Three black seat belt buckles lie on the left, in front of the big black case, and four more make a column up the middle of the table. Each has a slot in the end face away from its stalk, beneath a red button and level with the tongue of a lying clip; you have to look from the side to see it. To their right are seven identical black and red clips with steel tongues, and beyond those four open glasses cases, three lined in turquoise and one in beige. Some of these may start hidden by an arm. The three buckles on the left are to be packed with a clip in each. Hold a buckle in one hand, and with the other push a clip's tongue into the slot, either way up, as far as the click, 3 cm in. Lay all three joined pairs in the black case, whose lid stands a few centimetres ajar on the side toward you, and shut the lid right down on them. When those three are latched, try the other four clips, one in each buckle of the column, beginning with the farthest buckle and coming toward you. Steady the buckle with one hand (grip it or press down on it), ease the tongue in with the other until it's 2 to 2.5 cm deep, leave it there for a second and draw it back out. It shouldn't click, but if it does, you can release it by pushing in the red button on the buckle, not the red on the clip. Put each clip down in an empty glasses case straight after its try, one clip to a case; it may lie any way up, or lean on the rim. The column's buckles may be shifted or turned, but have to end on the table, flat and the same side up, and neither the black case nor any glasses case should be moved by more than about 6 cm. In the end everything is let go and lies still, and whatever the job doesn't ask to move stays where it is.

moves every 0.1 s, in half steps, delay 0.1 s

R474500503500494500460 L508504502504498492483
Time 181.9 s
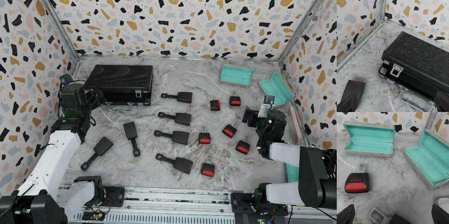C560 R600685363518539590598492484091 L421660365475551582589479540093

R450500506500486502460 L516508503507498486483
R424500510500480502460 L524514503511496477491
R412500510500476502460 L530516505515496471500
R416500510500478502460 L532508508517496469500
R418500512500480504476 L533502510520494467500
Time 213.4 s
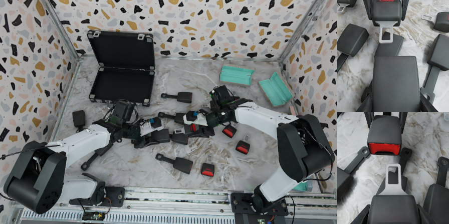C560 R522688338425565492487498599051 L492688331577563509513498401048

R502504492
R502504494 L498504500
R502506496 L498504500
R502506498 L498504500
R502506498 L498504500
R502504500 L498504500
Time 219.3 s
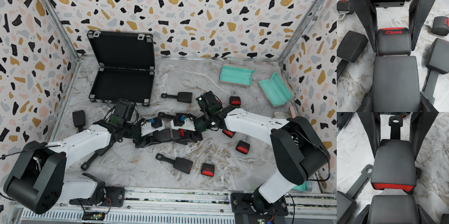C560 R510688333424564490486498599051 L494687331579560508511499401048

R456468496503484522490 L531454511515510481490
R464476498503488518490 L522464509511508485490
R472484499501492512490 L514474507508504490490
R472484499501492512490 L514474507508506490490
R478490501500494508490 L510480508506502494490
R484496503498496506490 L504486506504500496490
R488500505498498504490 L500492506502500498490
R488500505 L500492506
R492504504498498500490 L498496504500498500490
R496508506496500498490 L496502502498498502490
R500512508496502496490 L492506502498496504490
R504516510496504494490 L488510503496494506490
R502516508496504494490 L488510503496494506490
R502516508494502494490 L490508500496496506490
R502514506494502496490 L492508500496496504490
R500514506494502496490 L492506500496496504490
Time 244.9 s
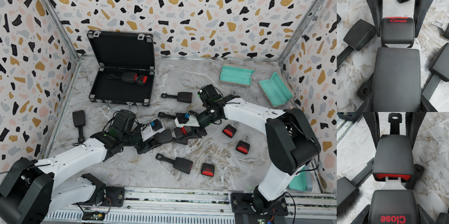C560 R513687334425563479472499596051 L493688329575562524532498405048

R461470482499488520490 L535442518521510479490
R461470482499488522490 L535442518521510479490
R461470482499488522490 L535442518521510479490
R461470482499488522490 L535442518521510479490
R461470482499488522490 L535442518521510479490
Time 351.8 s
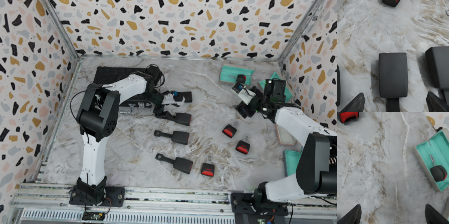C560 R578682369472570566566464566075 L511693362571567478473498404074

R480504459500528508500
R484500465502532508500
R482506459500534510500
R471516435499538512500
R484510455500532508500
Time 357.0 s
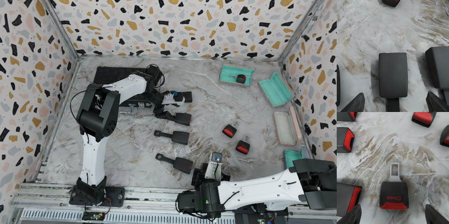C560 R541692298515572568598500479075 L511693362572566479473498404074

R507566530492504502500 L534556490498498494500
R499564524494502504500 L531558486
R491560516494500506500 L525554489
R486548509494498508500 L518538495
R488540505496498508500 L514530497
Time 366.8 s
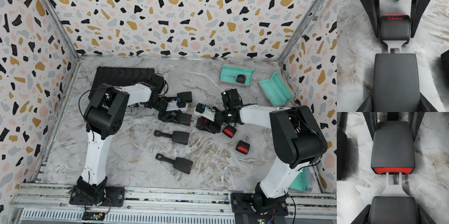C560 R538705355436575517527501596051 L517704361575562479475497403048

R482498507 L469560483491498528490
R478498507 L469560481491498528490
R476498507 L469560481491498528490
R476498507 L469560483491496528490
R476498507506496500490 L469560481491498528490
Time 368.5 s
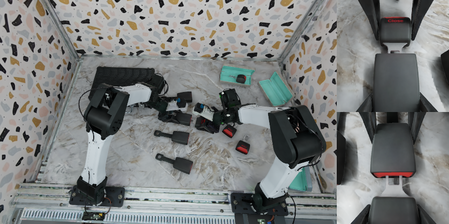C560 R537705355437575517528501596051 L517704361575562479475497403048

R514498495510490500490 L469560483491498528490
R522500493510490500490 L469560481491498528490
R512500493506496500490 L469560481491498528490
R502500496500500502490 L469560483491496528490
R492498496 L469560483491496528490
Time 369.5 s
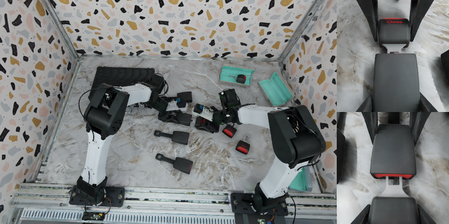C560 R536705356437575518525497597051 L517704361575562479475497403048

R480498503 L469560481491498528490
R486498501502498502490 L469560481491498528490
R498498498 L469560483491498528490
R504498496 L469560481491498528490
R512498493 L469560483491496528490
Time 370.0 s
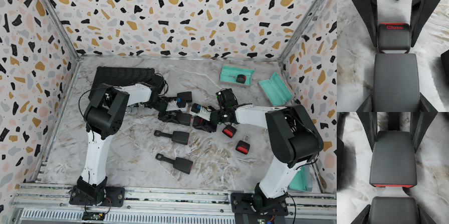C560 R534705356437575519524496597051 L517704361575562479475497403048

R512498493 L469560481491496528490
R510500494 L469560481491498528490
R508500492 L469560481491498528490
R508498492 L469560481491498528490
R508500492 L469560481491496528490
R508498492 L469560481491496528490
R508500492 L469560481491498528490
R508500492 L469560481491498528490
R508500492 L469560481491498528490
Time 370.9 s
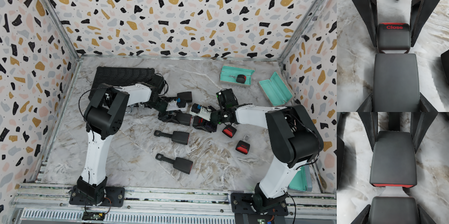C560 R534705356436574519524496597051 L517704361575562479475497403048

R506500492 L469560481491498528490
R504500494 L469560483491496528490
R504500494 L469560483491496528490
R504500494 L469560483491496528490
R504500494 L469560483491498528490
R504498496 L469560483491496528490
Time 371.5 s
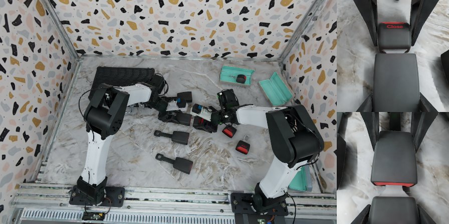C560 R535705356435574519523496597051 L517704361575562479475497403048

R504500498 L467560484491496528490
L467560484491496528490
L467560484493496528490
L467560486493496528490
L467560484491496528490
R504504500 L467560484491496528490
R504504500500500498520 L467560484491496528490
R504504500500500498520 L467560486493496528490
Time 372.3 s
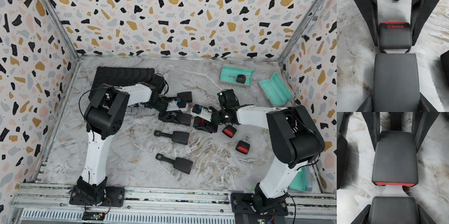C560 R535705356435574519523496597052 L517704361575562478474497403048

R504504500500500498518 L467560486493496528490
R498500508 L467560486491496528490
R494500510 L467560484491496528490
R494500510 L467560486491496528490
R504474508 L473546487493498522490
R514448503 L482532491495498516490
R516434503494512504500 L490518494497498512490
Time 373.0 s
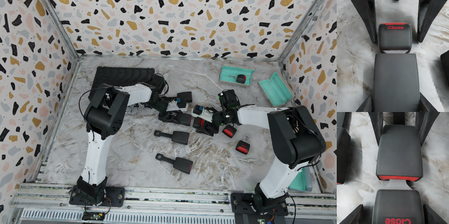C560 R537705354436575517523498597069 L517704361575562478474497403048

R514430505482524509500 L498504498498500506490
R502452506471532511500 L496506498498500506490
R494474500461538514500 L496506498500498508490
R490486498457542516460 L496508498500498508490
R488486501457544516460 L496508498500498508490
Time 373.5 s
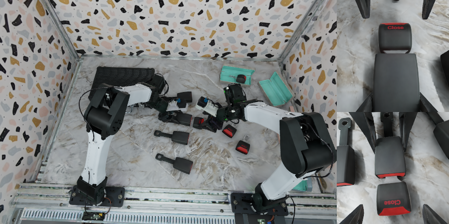C560 R539696354437576518539511591052 L517704361575562478474497403048

R484482507459544518473 L496508498500498508490
R482480509461544518493 L496508498500498508490
R482480509461544520500 L496508498500498508490
R480482509459544520500 L496508498500498508490
R478482509459544520500 L496508498500498508490
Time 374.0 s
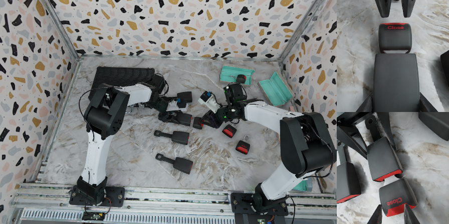C560 R539695354437576518559531575025 L517704361575562478474497403048

R476480509461544520500 L496508498500498508490
R476482507461542520500 L496508498500498508490
R474484505461542520500 L496508498500498508490
R474482507461542520500 L496508498500498508490
R474480509461542520500 L496508498500498508490
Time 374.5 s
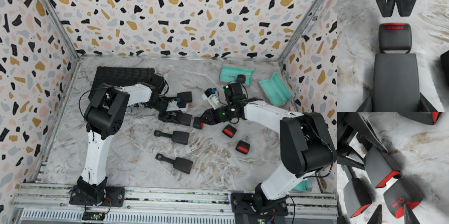C560 R538695354436575518574552543025 L517704361575562478474497403048

R475478511463542522500 L496508498500498508490
R475478511463542522500 L496508498500498508490
R472480509463542520500 L496508498500498508490
R473480511463540520500 L496508498500498508490
R471478513465540520500 L496508498500498508490
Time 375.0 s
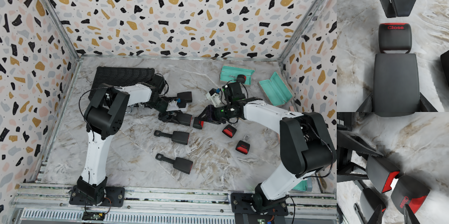C560 R537694354436574518576563512025 L517704361575562478474497403048

R473480517465542520500 L496508498500498508490
R471490515473532517500 L496508498500498508490
R469496516483520513500 L496508498500498508490
R469500518492512510500 L494508498500498508490
R469506516494508508500 L496508498500498508490
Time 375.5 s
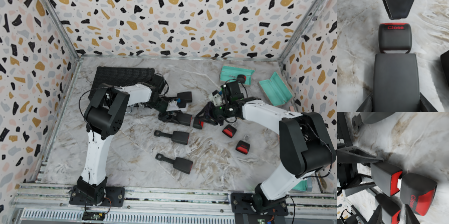C560 R534693355435573519572568484025 L517704361575562478474497403048

R471510517496506508500 L496508498500498508490
R473512517496504508500 L496508498500498508490
R477510515498502506500 L494508498500498508490
R481504513 L496508498500498508490
R481500511 L494508498500498508490
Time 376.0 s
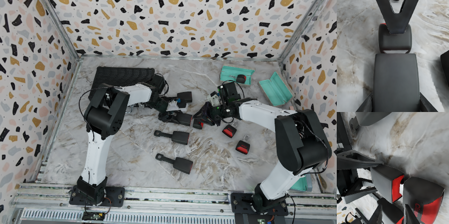C560 R532695356434573519570569480025 L517704361575562478474497403048

R483498511 L496508498500498508490
R483500511 L496508498500498508490
R482500509 L496508498500498508490
R484498509 L496508498500498508490
R488494509 L496508498500498508490
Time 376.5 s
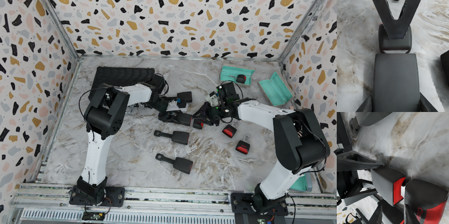C560 R531695356433572518569569480025 L517704361575562478474497403048

R494494506 L496508498500498508490
R498496504 L496508498500498508490
L496508498500498508490
L496508498500498508490
L496508498500498508490
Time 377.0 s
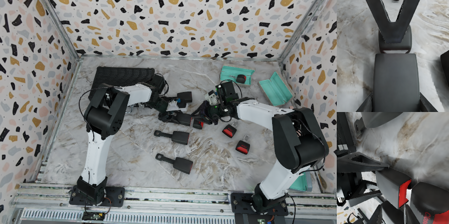C560 R530694357432571519568570481025 L517704361575562478474497403048

R492510498 L496508498500498508490
R482518497 L496508498500498508490
R478522497 L496508498500498508490
R482520497 L496508498500498508490
R494514500 L496508498500498508490
R502510500 L496508498500498508490
R506514500 L496508498500498508490
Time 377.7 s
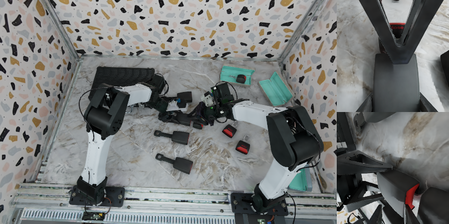C560 R526696357431570518567572482025 L517704361575562478474497403048

R506518498 L496508498500498508490
R504520496 L496508498500498508490
R504522498 L496508498500498508490
R504522498 L496508498500498508490
R504522498 L496508498500498508490
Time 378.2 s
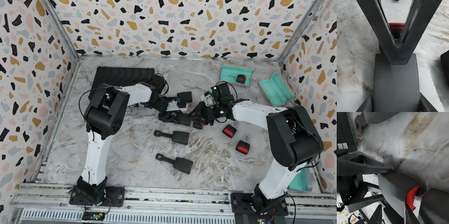C560 R526696357431570519567572481025 L517704361575562478474497403048

R500522498 L496508498500498508490
R498522498 L496508498500498508490
R494522500 L496506498500498508490
R490522500 L496506498500498508490
R488522501 L496506498500500508490
R486522503 L496506498498500508490
R484522503502498494500 L496506498498500508490
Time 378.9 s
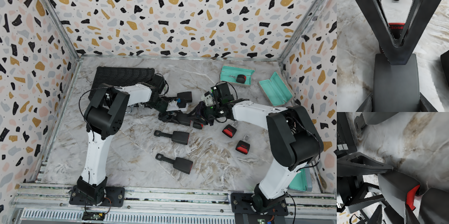C560 R526696358431570519567572480025 L517704361575562478475497403048

R484522503504498494500 L496506498500498508490
R486522501504498494500 L496508498500498508490
R486522501504498496500 L496508498500498508490
R486522503504498496500 L496508498500500508490
R486522501504498496500 L496508498500500508490
R486522501506498496500 L496506498500498508490
R486522501506498496500 L496506498500498508490
R492516500506498496500 L496506498500500506490
R500512498506498496500 L496506498500500506490
R506506496506498494500 L496508498500500508490
R512500493506498496500 L496508498500498508490
R514504493506498496500 L496508498500498508490
R514508493504498496500 L496508498500498508490
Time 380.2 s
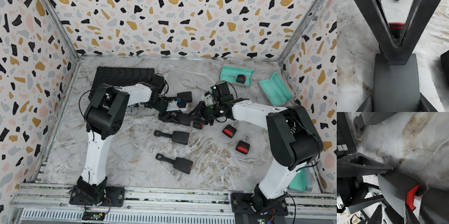C560 R526696358431570518567571479025 L517704361575562478475497403048

R514508493504498496500 L496506498500500508490
R512508491504498496500 L496506498500500508490
R510510492504498496500 L496506498500500506490
R510514492 L496506498500498506490
R508518494 L496508498500498508490
R508520496 L496508498500498508490
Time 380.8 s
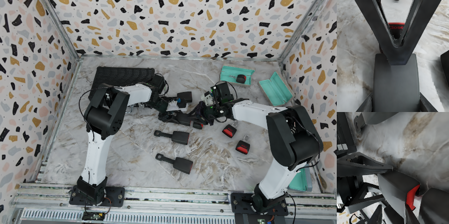C560 R526696358431570518567571480025 L517704361575562478475497403048

R508520496504500494500 L496508498500498508490
R508520494 L496508498500498508490
R508520496 L496506498500500506490
R508520496 L496506498500500506490
R508520496 L496506498500498508490
R508520496 L496508498500498508490
R508520496 L496508498500498508490
R508520496 L496506498500500508490
R514506493 L496508498500500508490
R520492491 L496506498500500506490
R518498491 L496506498500498506490
R516504491 L496508498500498508490
R514504491 L496508498500498508490
R516504491 L496508498500498508490
R516504493 L496506498500498508490
R514504491 L496506498500500508490
R514502491 L496506498500500506490
R514502493 L496506498500500506490
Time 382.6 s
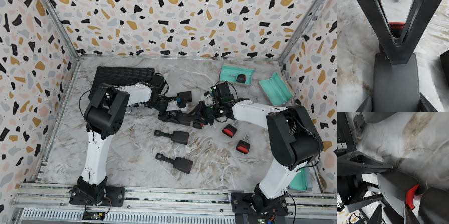C560 R526696357431570518567571481025 L517704361575562478475497403048

R512500495 L496508498500498508490
R508496498 L496508498500498508490
R506496500 L496508498500498508490
R504498500 L496506498500500508490
R504502498 L496506498500500508490
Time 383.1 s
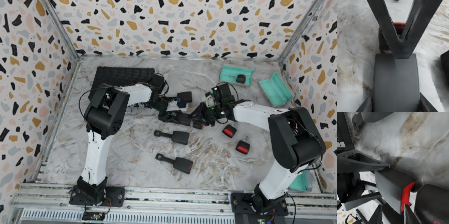C560 R527696356432571519569570482025 L517704361575562478475497403048

R504502498 L496506498500500506490
L496506498500498508490
L496508498500498508490
L496508498500498508490
L496506498500500506490
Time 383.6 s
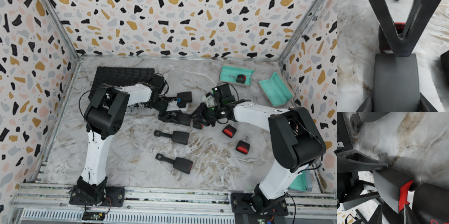C560 R528697356433572519569570481024 L517704361575562478475497403048

L496508498500500506490
R496504502498498502500 L496508498500500508490
R492508502 L496508498500498508490
R490512502496498500500 L496508498500498508490
R486516503 L496508498500498508490
R482516505496496500500 L496508498500500508490
R480518507496496500500 L496508498500500508490
R478516509496496500500 L496506498500498506490
R476512507498494500500 L496506498500498506490
R474510507498494500500 L496508498500498508490
R474512505498494500500 L496508498500498508490
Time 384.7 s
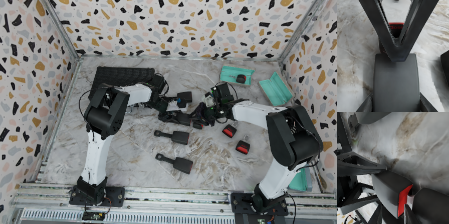C560 R527698357433572518569570481024 L517704361575562478475497403048

R478512503498494500500 L496508498500498508490
R480514503 L496508498500500508490
R480514503 L496506498500500506490
R480512503 L496506498500500506490
R480512503 L496508498500498508490
R480514503 L496508498500498508490
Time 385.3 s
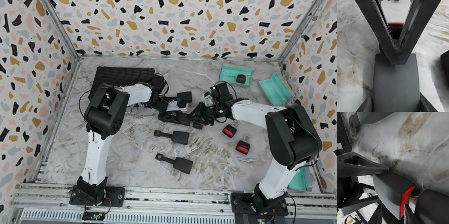C560 R526698357433572517570569481024 L517704361575562478475497403048

R482512503 L496508498500498508490
R488510501 L496508498500500508490
R490508498 L496506498500500508490
R490508498 L496506498500498506490
R490508498 L496506498500500506490
R486508501 L492506500500500508490
R482508501 L486506501500498508490
R476508503 L482506503500498508490
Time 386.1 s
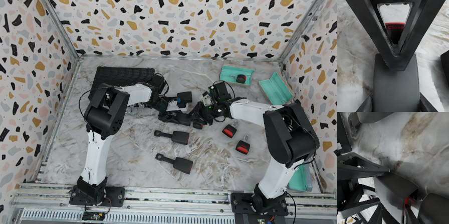C560 R525698358433572516570569482024 L517704361575562478475497403048

R474506503 L478506503500500508490
R470506505 L474506503500500508490
R466506506 L470506505498498508490
R464504506 L470504505498498508490
R464504506 L470504503498500508490
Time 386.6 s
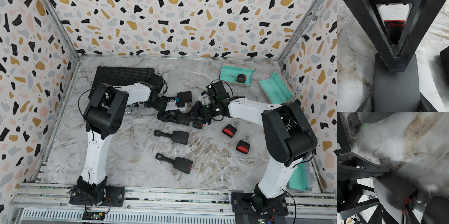C560 R523698359434573516571568482024 L515704361575562479475497403048

R468504504 L474504503498500508490
R472504501 L480504501498500506490
R478504501 L484504501498500506490
R478504501 L486504501498498506490
R478504501 L486504501498498506490
